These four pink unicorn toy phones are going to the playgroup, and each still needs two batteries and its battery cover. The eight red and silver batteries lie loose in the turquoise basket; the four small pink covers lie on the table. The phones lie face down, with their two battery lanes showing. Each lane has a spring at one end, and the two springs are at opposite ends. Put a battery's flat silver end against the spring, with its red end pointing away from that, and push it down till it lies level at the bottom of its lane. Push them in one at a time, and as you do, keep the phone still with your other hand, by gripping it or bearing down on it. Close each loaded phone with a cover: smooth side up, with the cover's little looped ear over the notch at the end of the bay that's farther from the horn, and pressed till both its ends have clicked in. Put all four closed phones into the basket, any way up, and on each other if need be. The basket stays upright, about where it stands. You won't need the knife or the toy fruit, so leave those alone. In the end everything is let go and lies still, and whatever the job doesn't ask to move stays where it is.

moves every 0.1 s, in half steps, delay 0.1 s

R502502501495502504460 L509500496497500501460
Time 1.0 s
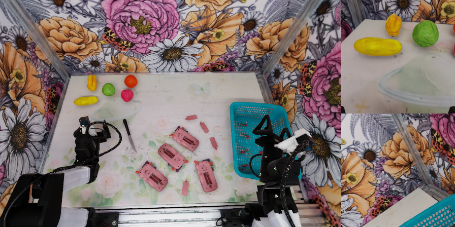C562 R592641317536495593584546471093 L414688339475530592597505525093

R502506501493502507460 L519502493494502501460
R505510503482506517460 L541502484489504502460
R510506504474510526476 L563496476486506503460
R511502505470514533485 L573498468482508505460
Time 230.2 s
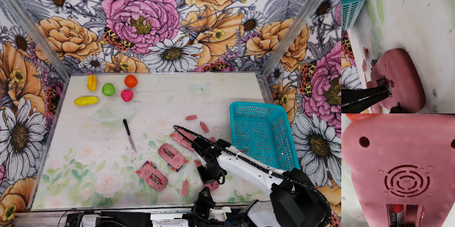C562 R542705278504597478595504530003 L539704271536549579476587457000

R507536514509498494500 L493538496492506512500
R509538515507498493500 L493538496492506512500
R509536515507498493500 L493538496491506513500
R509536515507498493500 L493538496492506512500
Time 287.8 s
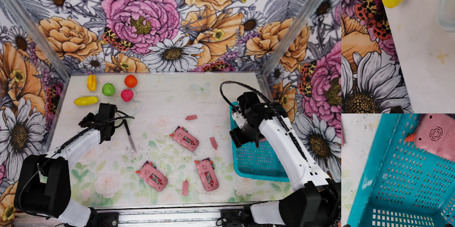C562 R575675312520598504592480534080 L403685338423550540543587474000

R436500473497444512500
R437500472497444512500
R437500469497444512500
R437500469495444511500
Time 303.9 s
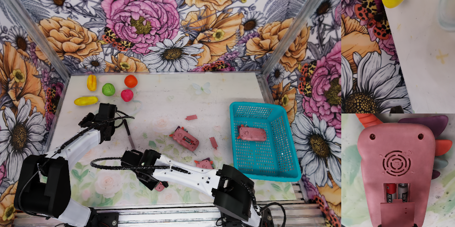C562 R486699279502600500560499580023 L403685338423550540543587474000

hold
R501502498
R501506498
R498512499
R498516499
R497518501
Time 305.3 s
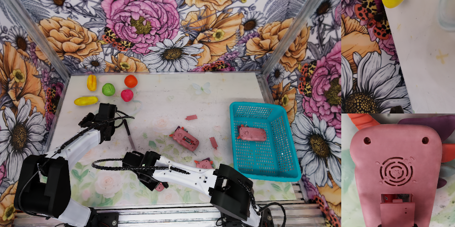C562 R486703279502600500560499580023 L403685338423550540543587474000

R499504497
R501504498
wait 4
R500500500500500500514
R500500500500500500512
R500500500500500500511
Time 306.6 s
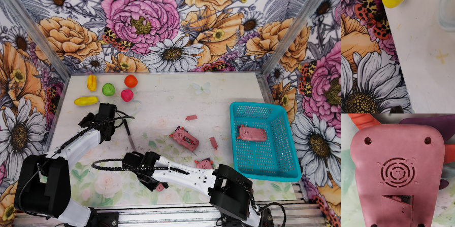C562 R486704279502600500560499580035 L403685338423550540543587474000

R499488502
R499482502
R499476502
R496476502
R492478505
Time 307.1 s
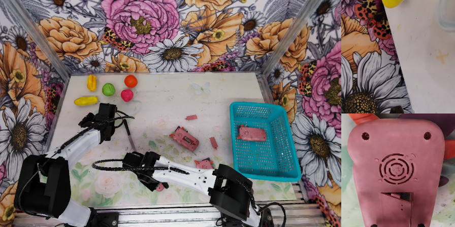C562 R487703279503600500560498580035 L403685338423550540543587474000

R490478505
R490480505
R490480505
R490480505
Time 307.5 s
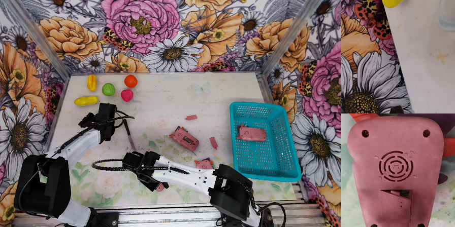C562 R487703279503600500560498580035 L403685338423550540543587474000

R492484505
R496490502
R500494500
R499494502
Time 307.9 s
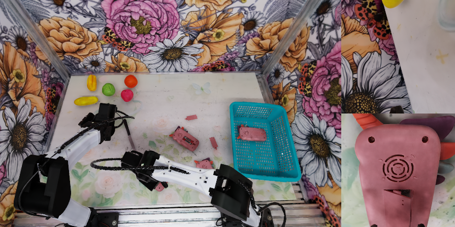C562 R486701279503600500560498580035 L403685338423550540543587474000

R499496502
R499496502
hold
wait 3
R498496503499500502472
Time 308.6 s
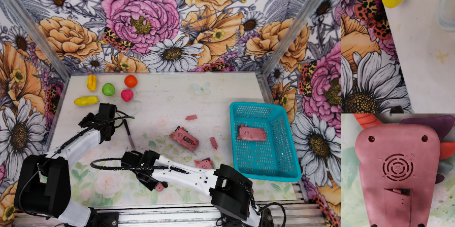C562 R486701279503600500560499580035 L403685338423550540543587474000

R498496506499500502472
R498498506499500502486
R498502503
R498506503
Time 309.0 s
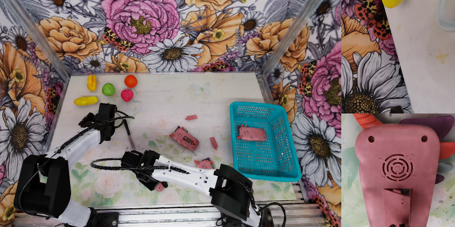C562 R486701279502600500560499580004 L403685338423550540543587474000

R496512502
R497516501
R497520501
R500524500
R504528498
R509536496497500493500
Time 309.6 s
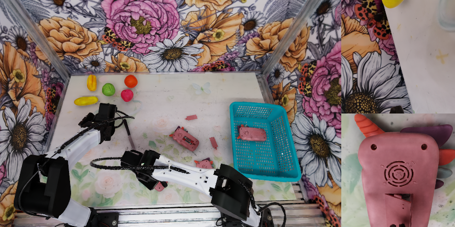C562 R484701280500600501560499580004 L403685338423550540543587474000

R516540494495500492500
R516540494496500491500
R520544491495500490500
R520544491495500490500
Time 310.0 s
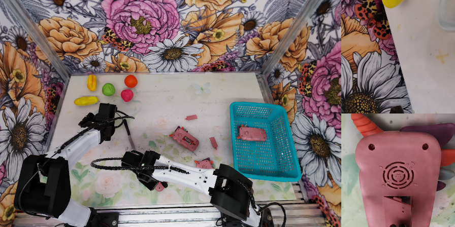C562 R485703280501600501560499580004 L403685338423550540543587474000

R521546492494500487500
R521546492494500487500
R521544492494500487500
R520542491494500487500
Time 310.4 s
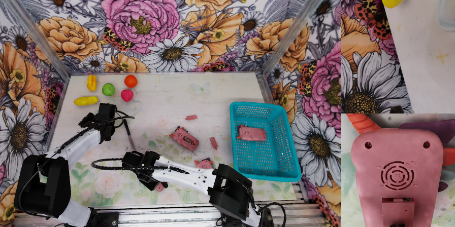C562 R485704280501600500560499580004 L403685338423550540543587474000

R520542491494500487500
R520542491494500487500
R520542491496500488500
R521542492496500488500
R521536492495500490500
R519530493495500490500
R519530493495500490500
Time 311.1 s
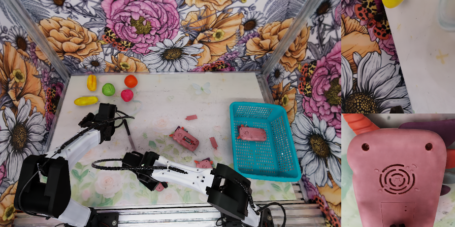C562 R485705280502600500560499580004 L403685338423550540543587474000

R509502496498500496540
R500472500500500500540
R501462498500500500540
R497450501501500503540
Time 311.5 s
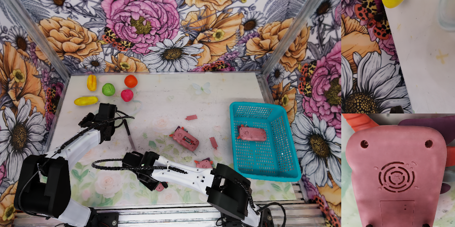C562 R486705279503600499560498580047 L403685338423550540543587474000

R490454505507500512534
R484458506511498519515
R483462508517498525500
R479460510519498529500
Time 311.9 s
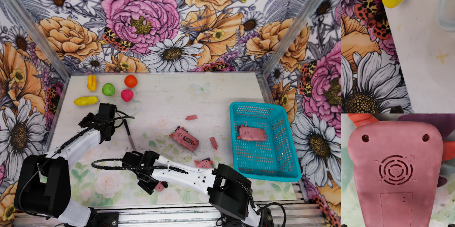C562 R486703279503600500560499580085 L403685338423550540543587474000

R475466513519500526500
R473474513515500521500
R476490511513500518500
R482500510510500514500
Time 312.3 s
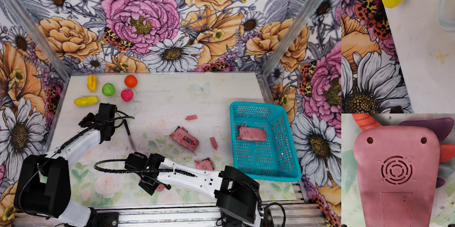C562 R485703280496600504560499580085 L403685338423550540543587474000

R486502507509500513500
R483494508509500513500
R482494510510500511500
R483494508508500510500
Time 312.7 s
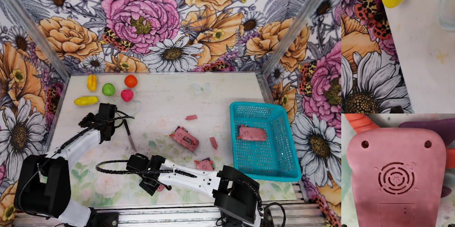C562 R486706280494600505560500580085 L403685338423550540543587474000

R486498507506500509500
R488504507507500507500
R490502505506500506500
R490502505506500506500
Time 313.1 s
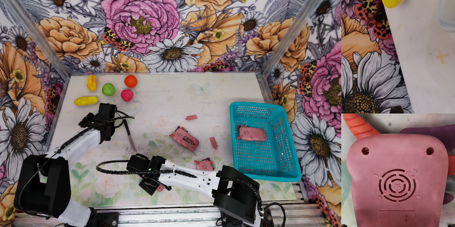C562 R485707280493600505560500580085 L403685338423550540543587474000

R490504505506500506500
R491504506507500504500
R492500505505500503500
R490498505505500503500
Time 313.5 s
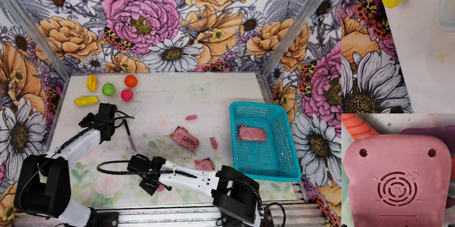C562 R485709280492600506560500580085 L403685338423550540543587474000

R491496506505500503500
R491496506505500503500
R490494505507500504500
R491494504505500503500
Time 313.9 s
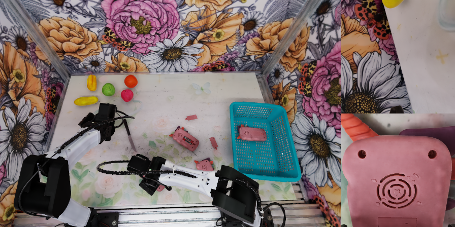C562 R485709280492599506560500580085 L403685338423550540543587474000

R493494503
R496496502
R498496503
R498496503
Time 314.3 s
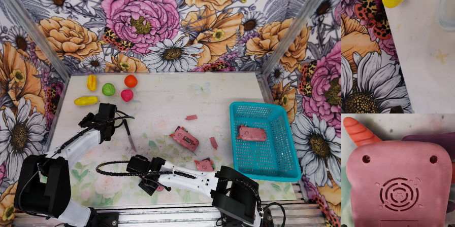C562 R484709280491599508560499580085 L403685338423550540543587474000

R499496502
R499496502
hold
hold
R499496502
R499496502
hold
hold
hold
R498496499
R498496499
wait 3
R498496499499500502460
R500496500499500502460
R498496499499500502460
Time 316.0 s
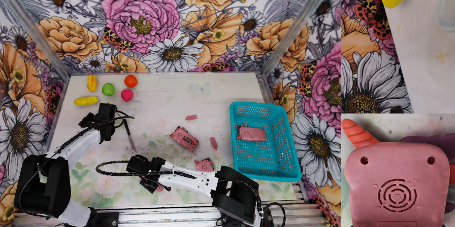C562 R484709280491599508560499580067 L403685338423550540543587474000

R498498499499500502460
R498498499499500502460
R498498499
R498496499
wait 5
R498482499
R498468499
R500426500
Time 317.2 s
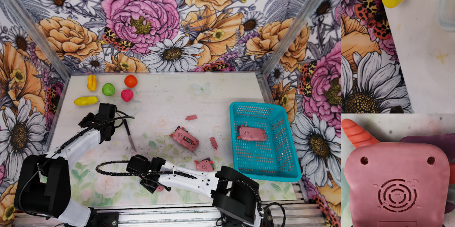C562 R484708280491599508560499580067 L403685338423550540543587474000

R499388502
R525382506500512500490
R552396507499522497490
R589440509496534491490
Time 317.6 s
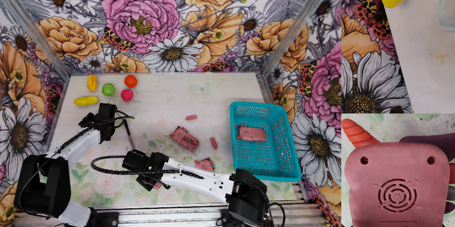C562 R482692281486599510562501579067 L403685338423550540543587474000

R600470514493540488490
R604494516493544488490
R606506516494546487490
R601508517495548490490
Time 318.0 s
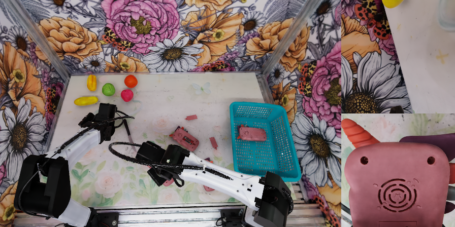C562 R495683284488599510576502565067 L403685338423550540543587474000

R597504519498548492490
R596504521498548492490
R599504520498546492490
R599504520498546492490
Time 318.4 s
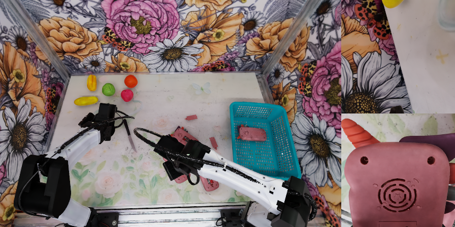C562 R509681287491599510589503545067 L403685338423550540543587474000

R600506519498546489490
R598506518498546489490
R598506518496546488490
R601508517496546488490
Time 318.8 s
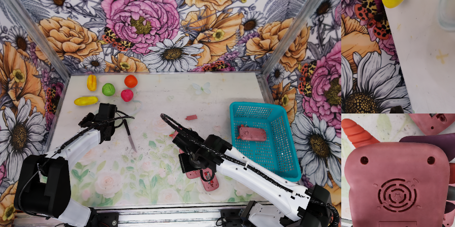C562 R523678291493599512597504522067 L403685338423550540543587474000

R601506517496546488490
R600508514495544490490
R600508514493544488490
R600508511493544488490
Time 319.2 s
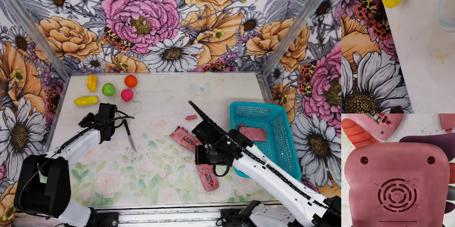C562 R539676295496599513600505494067 L403685338423550540543587474000

R598508510493542488490
R596508509493542488490
R598508510490542489490
R596508509490542489490
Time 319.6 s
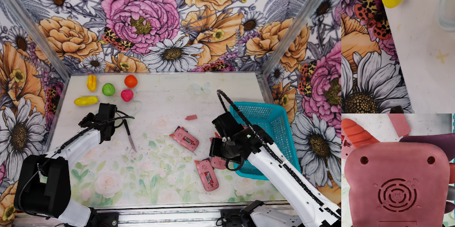C562 R552674299499599513595505470067 L403685338423550540543587474000

R596506509490540489490
R593502510492540490490
R591498513494540491490
R591494518495540492490
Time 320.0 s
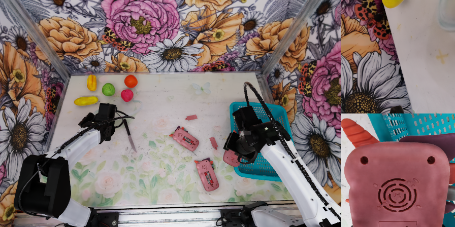C562 R567674301503599510585502448067 L403685338423550540543587474000

R589492521494540494490
R590494522494540494490
R589500521492540495490
R585510519490542494490
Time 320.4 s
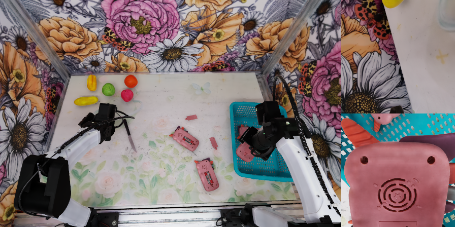C562 R579671304505599511572504431067 L403685338423550540543587474000

R582518519489546495490
R570538516490548496490
R561552515490550496490
R544572514493550496490
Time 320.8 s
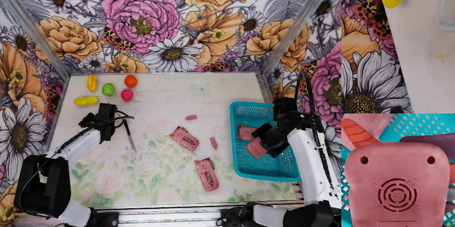C562 R592673307507599508551503414067 L403685338423550540543587474000

R531594508492552495490
R521610501492552495490
R517612504492552495490
R515608507495550492490
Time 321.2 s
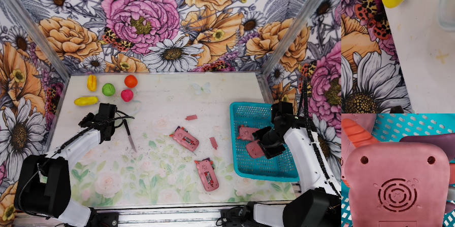C562 R594685307508600503529501404067 L403685338423550540543587474000

R516600508495546492490
R516582505495538492490
R512570503495532492490
R512562500495526492490
